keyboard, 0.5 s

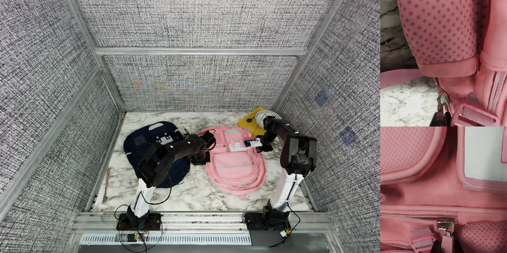R 420 840 503, -8 100 -1, -4 1 100, 11. L 72 848 417, 17 98 3, 98 -17 0, 4. Camera 886, 0 77 64, 100 0 0

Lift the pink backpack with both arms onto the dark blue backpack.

R> a14 r82 s7 i4 e4 x11 L> a21 r78 w9 i3 e4 j4 x4
